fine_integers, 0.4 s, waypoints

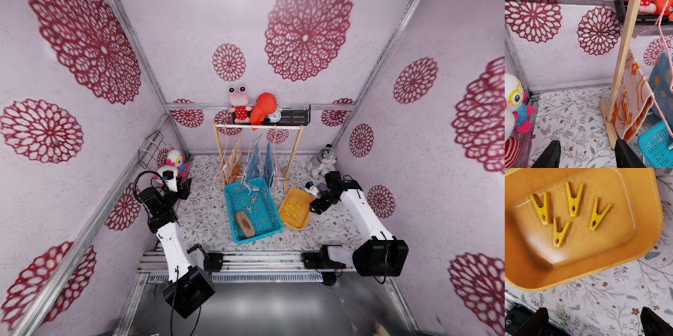R 229 -283 156, 13 15 -98, 61 -79 -4, 77. L 298 378 301, 96 -20 -19, -20 -98 2, 49. Camera -112 56 891, 63 0 -77, 0 -100 0
22866,-28252,15641,-28676,-9669,-2573,7701,29813,37750,30066,23020,-2184,19044,4857

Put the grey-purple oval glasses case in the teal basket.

32198,-39995,14868,-27758,-12071,-2427,7760,29813,37747,30051,23035,-2165,19030,4962
